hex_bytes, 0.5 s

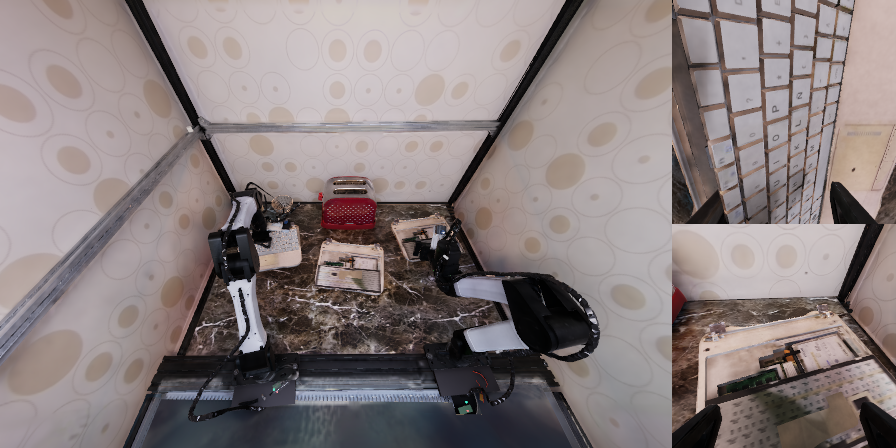R 385 688 477, 18 37 91, 98 -9 -16, 95. L -293 723 514, 5 100 1, 17 0 -98, 67. Camera 799, 0 77 64, 100 0 0

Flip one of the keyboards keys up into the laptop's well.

8008008008008008000137F47DC86F8047FA800484
